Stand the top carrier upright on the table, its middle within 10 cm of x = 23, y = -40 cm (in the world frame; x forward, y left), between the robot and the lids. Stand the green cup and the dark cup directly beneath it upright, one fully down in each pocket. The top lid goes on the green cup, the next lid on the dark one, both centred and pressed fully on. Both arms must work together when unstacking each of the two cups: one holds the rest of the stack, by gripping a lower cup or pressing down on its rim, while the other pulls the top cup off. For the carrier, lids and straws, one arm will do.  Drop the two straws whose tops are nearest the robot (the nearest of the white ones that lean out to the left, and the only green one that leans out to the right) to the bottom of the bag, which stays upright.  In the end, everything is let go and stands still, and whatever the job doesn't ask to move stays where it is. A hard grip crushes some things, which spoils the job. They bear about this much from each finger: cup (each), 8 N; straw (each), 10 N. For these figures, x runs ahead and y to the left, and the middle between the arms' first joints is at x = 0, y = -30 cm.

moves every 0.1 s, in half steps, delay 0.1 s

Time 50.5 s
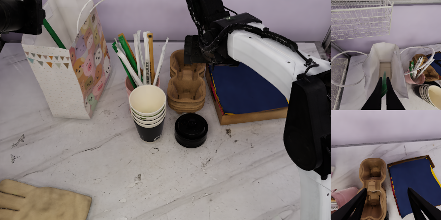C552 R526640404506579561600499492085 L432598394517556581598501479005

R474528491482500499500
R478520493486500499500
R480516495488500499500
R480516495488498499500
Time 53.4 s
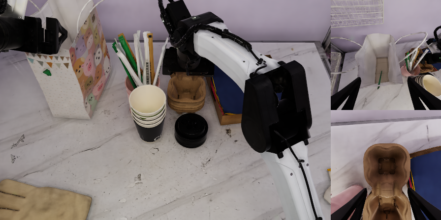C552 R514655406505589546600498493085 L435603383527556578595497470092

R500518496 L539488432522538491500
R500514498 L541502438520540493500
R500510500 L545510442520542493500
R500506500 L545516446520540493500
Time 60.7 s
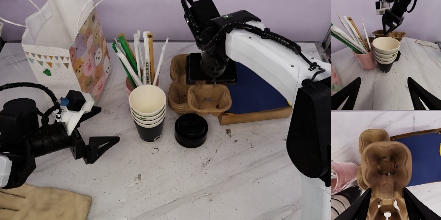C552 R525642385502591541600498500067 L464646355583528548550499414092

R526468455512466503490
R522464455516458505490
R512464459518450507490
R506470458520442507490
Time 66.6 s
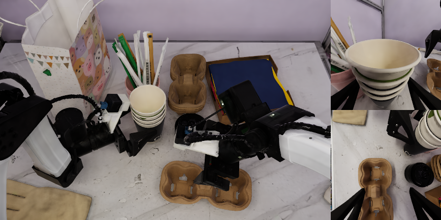C552 R514652336448583519516488598092 L485655366587508549549500413092

R478452541492502510500 L494510500
R478450537492500510500 L494512500
R478448537490502510500 L496514500
R469436556490502510500 L496514500
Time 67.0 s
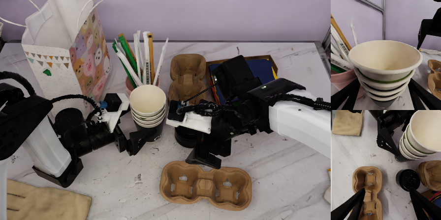C552 R510646344446582518517490598092 L485656366587508549550500413092

R476448541492502510500 L496510498
R478450537490502510500 L496502498
R480452535486502509500
R472442549488504511500
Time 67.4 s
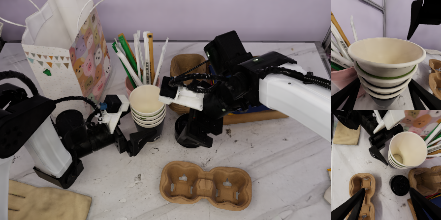C552 R505639352444581517517492598092 L485656366586507550550500413092

R480450539490504510500
R485458527488502509500
R489466521488502507500
R487466523488502507500
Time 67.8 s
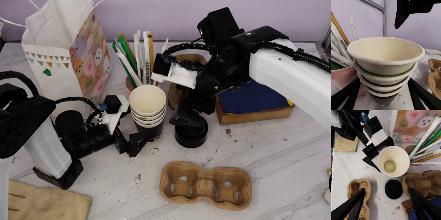C552 R502633359442580516518493598092 L485657366586508550550499413092

R489470519490502508500
R491472514490502508500
R492476510492502506500
R494476510492502506500
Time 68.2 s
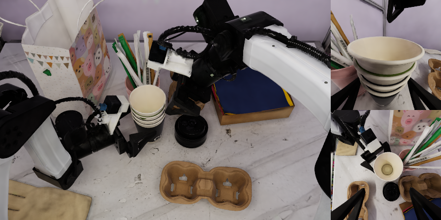C552 R500630363441579515519496598092 L485657366586508550550499413092

R494476510492502506500
R494476510492502506500
R495478512494504506500
R496482506494502506500
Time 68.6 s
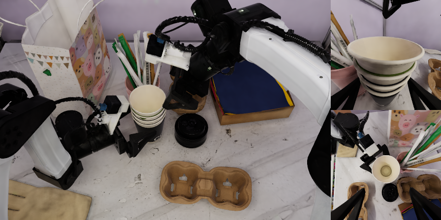C552 R499628365440579514519497598092 L485657366586508550550499413092

R498486502494502506500
R500488502494502506500
R500488502496502506500
R500488502496502506500
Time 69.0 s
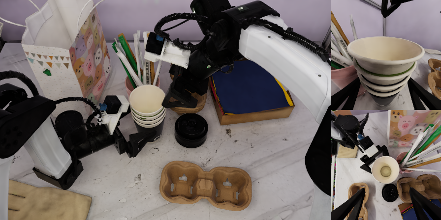C552 R499627365440579513519498598092 L485657366586508550550499413092

R498488502496502506500
R498488502496502504500
R498492502
hold
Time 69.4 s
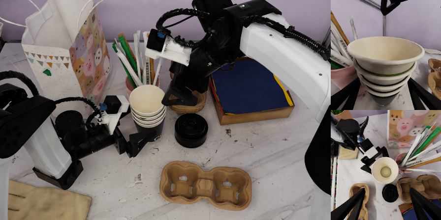C552 R499626366439578513520499598092 L485657366586508550550499413092

hold
hold
hold
hold
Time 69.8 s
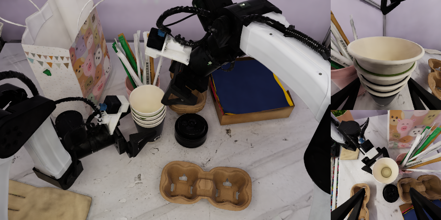C552 R499626365439578512520500598092 L485657366586508550550499413092

hold
L500500500500500500495
L500500500500500500495
L500500500500500500495
L500500500500500500495
L500500500500500500495
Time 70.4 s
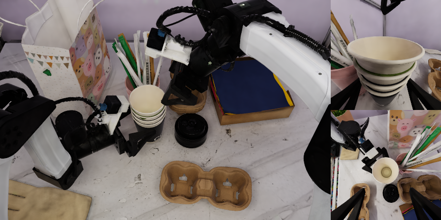C552 R499626365439578512520500598092 L485657366586508550550499413085

L500500500500500500495
L500500500500500500495
L500500500500500500495
L500500500500500500495
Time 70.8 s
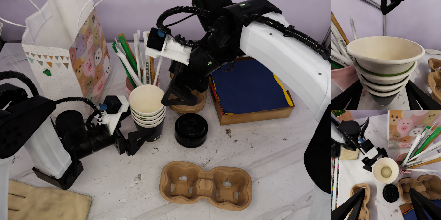C552 R499626365439578512520500598092 L485657366586508550550499413078

hold
hold
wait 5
R490528500
R480554501
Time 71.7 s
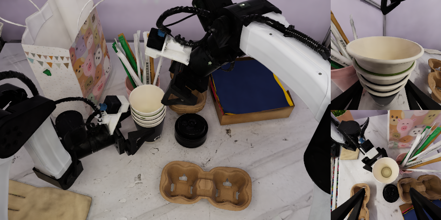C552 R499626366438578513520500598092 L485657366586508550550499413077

R476566499
R466562502
R458546506
R456536510
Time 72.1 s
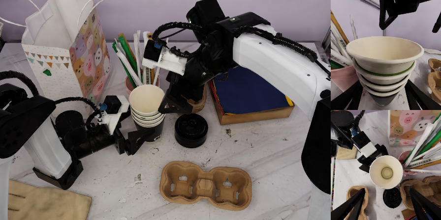C552 R496634366439578512520501598092 L485657366586508550550499413077

R468532506
R472524505
R476518503
R476514501
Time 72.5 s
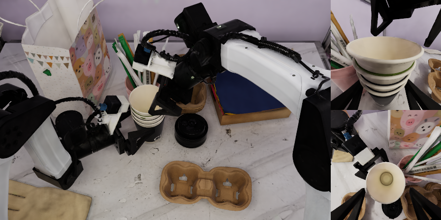C552 R491637367438578512520500598092 L485657366586508550550499413077

R476508503
R476502505
R474496507
R476496505
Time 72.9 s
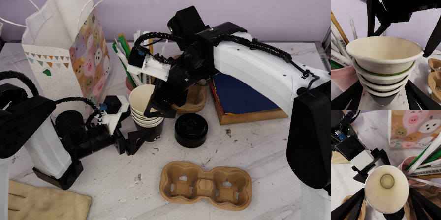C552 R488639367439578512520501598092 L485657366586508550550499413077

R482498503
R488500503
R492500502
R492500502
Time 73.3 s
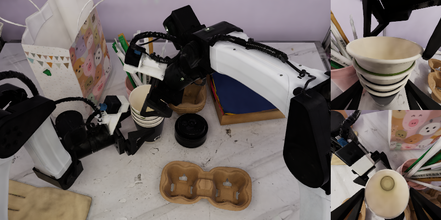C552 R486639367439578512521501598092 L485657366586508550550499413077

R492500502
R492500502
R492500502
R496500502
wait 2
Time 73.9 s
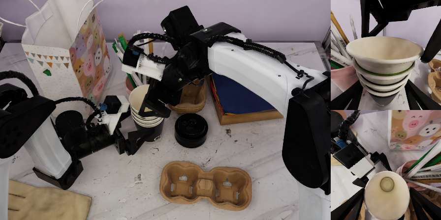C552 R486639368439578513521500598092 L485657366586508550550499413077

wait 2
R500500500500500500495
R500500500500500500495
R500500500500500500495
hold
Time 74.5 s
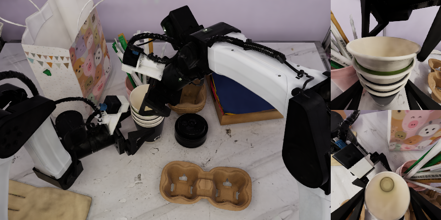C552 R486639368439578513521500598088 L485657366586508550550499413077

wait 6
R502476496506500504500
R502454494510500506500
R506428490516500509500
R507400486521500513500
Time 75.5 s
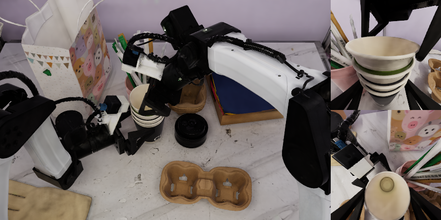C552 R486638368439578513521499598088 L485657366586508550550499413077

R511370477527500517500
R515356471531500519500
R518352463533498520500
R522354457533498520500
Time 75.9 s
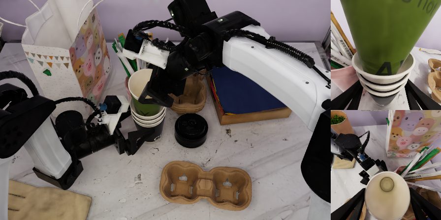C552 R487622366434571522521489597088 L485657366586508550550499413077

R537390446525498515500
R551426435517498511500
R551462439508500506500
R555500443500498500500
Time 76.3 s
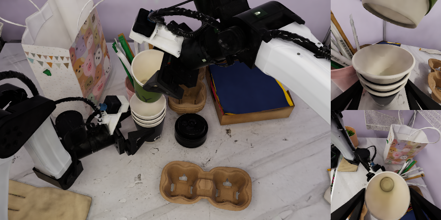C552 R492605357428562531523478595088 L485657366586508550550499413077

R560526447494498498500
R565548441488498495500
R548534450490496496500
R544528448492494498500
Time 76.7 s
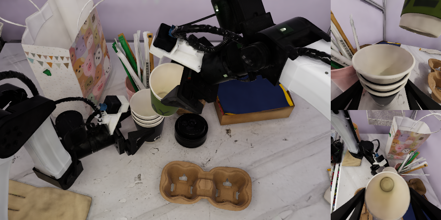C552 R501611351431566530524482595088 L485657366586508550550499413077

R547528444492494498500
R561542435490494496500
R545528446492494496500
R545530444492494498500
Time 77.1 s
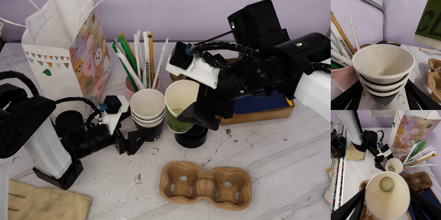C552 R509616345433569527523485596088 L485657366586508550550499413077

R547536442490494498500
R561550431486496497500
R543534444490494496500
R539534442490492498500
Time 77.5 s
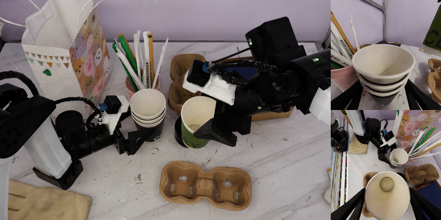C552 R515621340435572524524489596088 L485657366586508550550499413077

R543538440488492499500
R553548433486494497500
R541536440488494499500
R531528442490492500500
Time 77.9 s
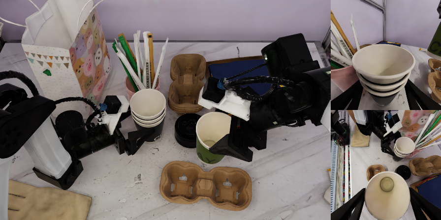C552 R522627335437575521523493597088 L485657366586508550550499413077

R527526447490492500500
R528526449490494500500
R524524453490494500500
R518520455492494502500
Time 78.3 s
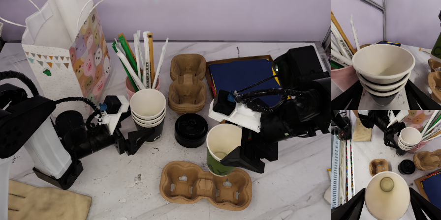C552 R528632330439577518523495597088 L485657366586508550550499413077

R514516459492494502500
R512514459492494504500
R510512461492496504500
R510514461492496504500
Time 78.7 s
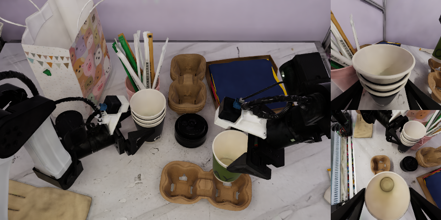C552 R530633329440578517522496598088 L485657366586508550550499413077

R508512462492496504500
R504510466492496504500
R501506470494496504500
R499504472494496506500
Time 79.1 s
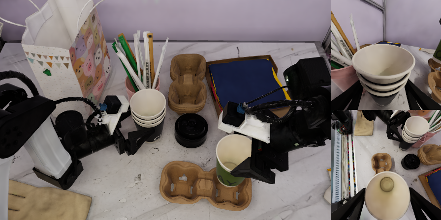C552 R531635327440579516521497598088 L485657366586508550550499413077

R499504472494496506500
R499504472494498506500
R499504472494498504500
R499502478494498504500
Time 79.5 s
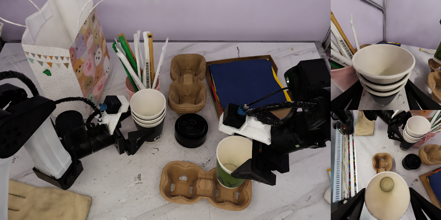C552 R532635325439578515521498598088 L485657366586508550550499413077

R497500486
R498502494
hold
hold
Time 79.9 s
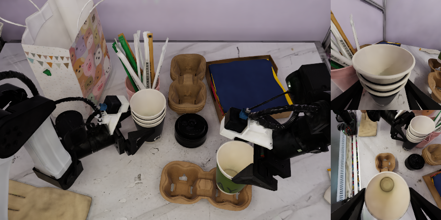C552 R531635324438577513520500598088 L485657366586508550550499413077

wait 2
R500524500
R500544500
R500542502
R500534510506500500500
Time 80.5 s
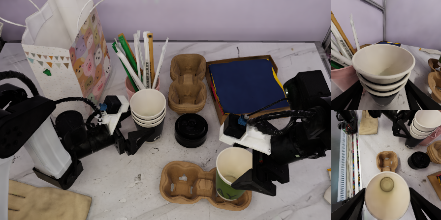C552 R532641321438578509520504598088 L485657366586508550550499413077

R499526518510500500500
R499530514508500500500
R499520514508500500500
R499516514508500500500
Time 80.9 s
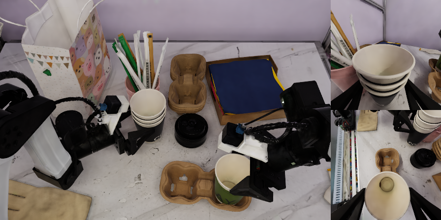C552 R532646322438578510520503598088 L485657366586508550550499413077

R499514514508500500500
R501516512
R501516512
R501516512
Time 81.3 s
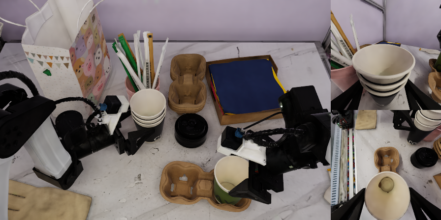C552 R532648322438578511520502598088 L485657366586508550550499413077

R498518510
R498514510
R500508510
R502510510
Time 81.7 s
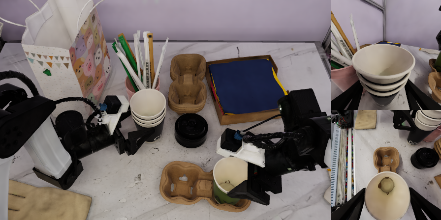C552 R531649322437577512520501598088 L485657366586508550550499413077

R504510510
R502510510
R504510510
R504508508
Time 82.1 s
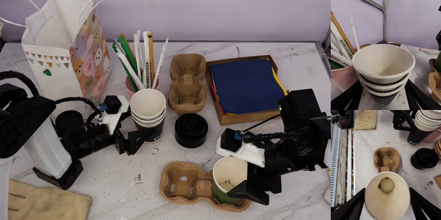C552 R531649323437576512520501598088 L485657366586508550550499413077

R504508508
R504508506
R504506506
R506506504
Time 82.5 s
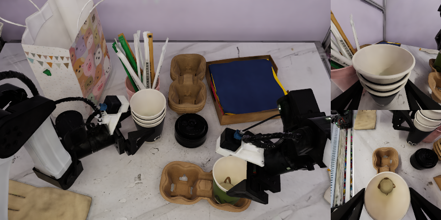C552 R531650324437577513520499598088 L485657366586508550550499413077

hold
hold
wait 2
R502498498498500500506
R502498498498500500506
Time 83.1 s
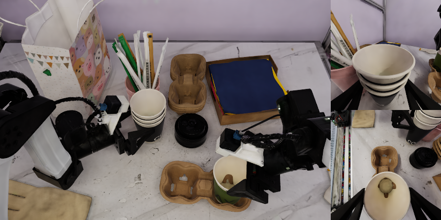C552 R531651324438577513520499598088 L485657366586508550550499413077

R498498496
R496494496
R494492496
R494492496
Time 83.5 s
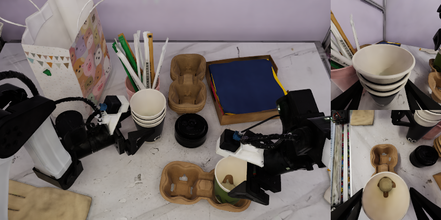C552 R532651324440579513520499598093 L485657366586508550550499413077

R494492498
R494492500
R494466500516500505500
R494438502532500506500
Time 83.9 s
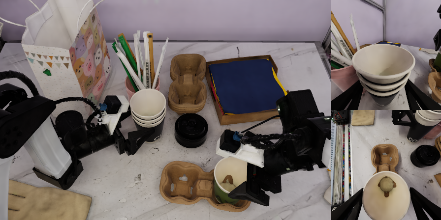C552 R532651323439578513520500598093 L485657366586508550550499413077

R479430523532500506500
R462438544522500505500
R455456556508500504500
R451468572502504502500
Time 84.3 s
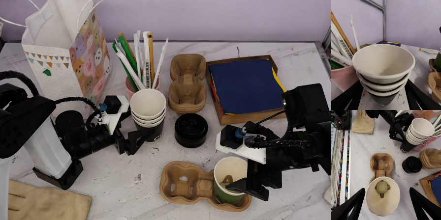C552 R527641326436574521517487598093 L485657366586508550550499413077

R454474580498508498500
R448468587500508498500
R463474568502508498500
R465478566502508498500
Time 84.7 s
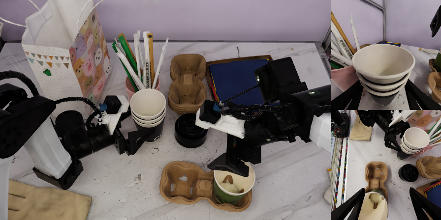C552 R519638337436575518517491598093 L485657366586508550550499413077

R461480566500508496500
R450476579498506496500
R463484560498506496500
R465484558498506496500
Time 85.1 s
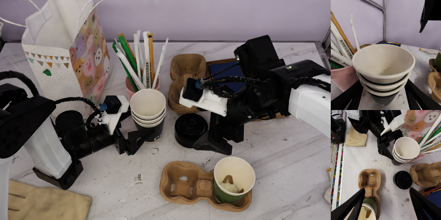C552 R513635345436575517518493598093 L485657366586508550550499413077

R463484558496506496500
R453480568494506496500
R465488554496506496500
R472494541494506496500
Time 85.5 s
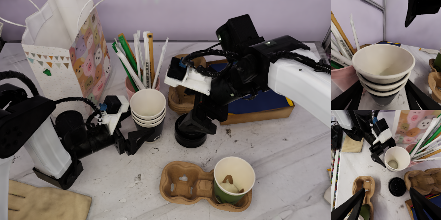C552 R506632355436575516518495598093 L485657366586508550550499413077

R476496533494506494500
R474494537496504494500
R478496533498504494500
R483500527498504496500
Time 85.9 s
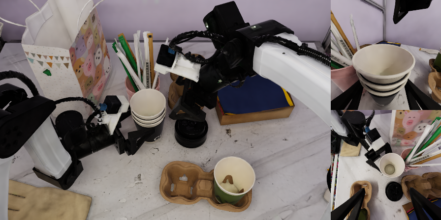C552 R502630361437576514519498598093 L485657366586508550550499413077

R487500523498504496500
R487500521498504496500
R487500521
R485500521
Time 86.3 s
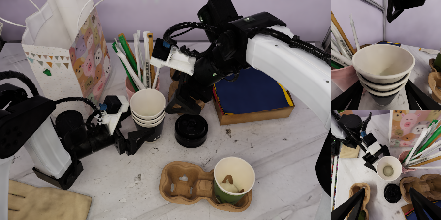C552 R500629363437576513519499598093 L485657366586508550550499413077

R485502521
R489504517
R495506512
R496506510
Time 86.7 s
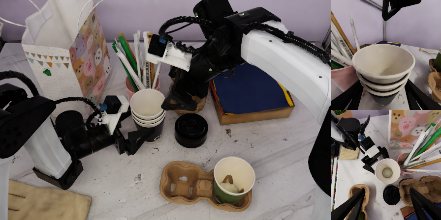C552 R498629364437577512519500598093 L485657366586508550550499413077

R496504510
R497504512
R497504512
R496504510
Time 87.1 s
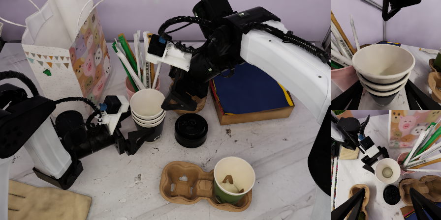C552 R498629365437577512520500598093 L485657366586508550550499413077

R498504506
R498500504
R498498504
R498498504
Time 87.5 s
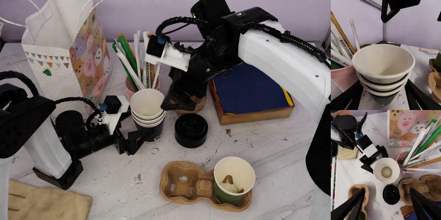C552 R498630365439578513521500598093 L485657366586508550550499413077

R498498504
hold
hold
hold
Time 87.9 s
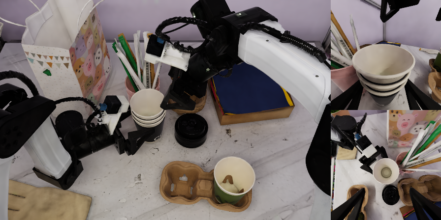C552 R498630366439578514521499598093 L485657366586508550550499413077

hold
R490528500
R482554501
R480570499
R474570499
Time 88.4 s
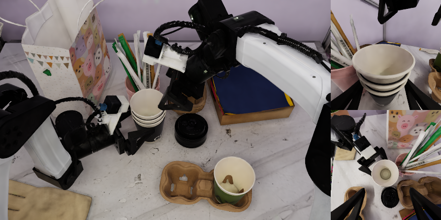C552 R496634366438577514520499598093 L485657366586508550550499413077

R470556505
R468542508
R476534505
R480526503
